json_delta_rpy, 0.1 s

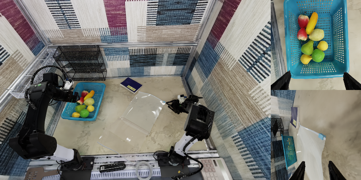R 365 -340 71, 57 62 -53, -25 -48 -84, 41. L 343 339 251, 40 -7 -91, -18 -98 0, 92. Camera -110 -75 883, 62 -1 -79, -4 -100 -2

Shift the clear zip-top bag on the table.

{"right": {"position": {"x": 0.0, "y": 0.3, "z": -3.3}, "rotation": {"roll": 1.0, "pitch": 0.5, "yaw": -0.9}, "grip": 0.50}}
